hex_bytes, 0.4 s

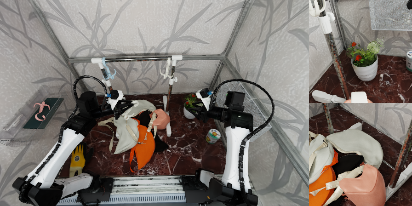R 183 499 391, -70 40 59, 65 2 76, 42. L -127 482 404, 89 15 43, 41 15 -90, 12. Camera 897, -1 76 65, 100 1 0

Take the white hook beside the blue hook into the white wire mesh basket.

7F260F9EAA207F17118DB6E18E98465C67027B0FFF
